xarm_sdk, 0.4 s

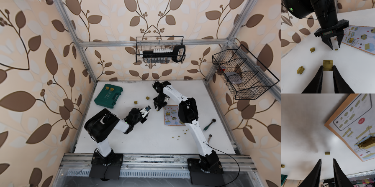R 395 -27 33, -19 16 -97, -70 -71 2, 28. L 335 62 81, 73 -54 -42, -68 -66 -32, 24. Camera -135 51 881, 63 7 -78, 7 -100 -4
right.set_servo_cartesian([395.5, -27.1, 32.8, 178.5, 14.4, -44.9])
right.set_gripper_position(256)
left.set_servo_cartesian([335.1, 62.2, 80.8, -142.8, -57.9, -78.3])
left.set_gripper_position(221)

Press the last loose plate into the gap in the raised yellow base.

right.set_servo_cartesian([396.3, -28.1, 19.2, 179.0, 14.2, -44.8])
right.set_gripper_position(252)
left.set_servo_cartesian([335.0, 62.2, 80.6, -143.0, -57.9, -78.1])
left.set_gripper_position(0)
